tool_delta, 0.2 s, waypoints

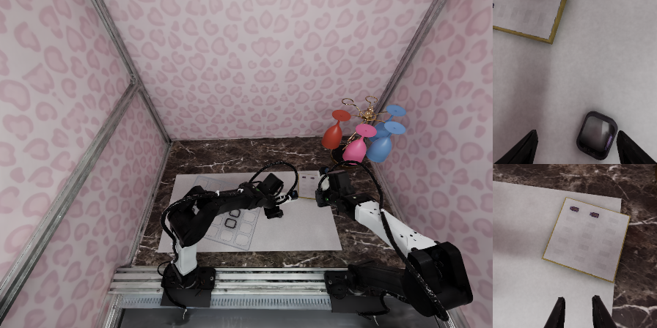R 274 779 422, -10 81 58, 98 0 17, 27. L 97 837 403, 46 86 22, 15 17 -97, 75. Camera 887, -4 79 61, 100 5 0

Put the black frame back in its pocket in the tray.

R500500500500500500503 L495515499475492523501
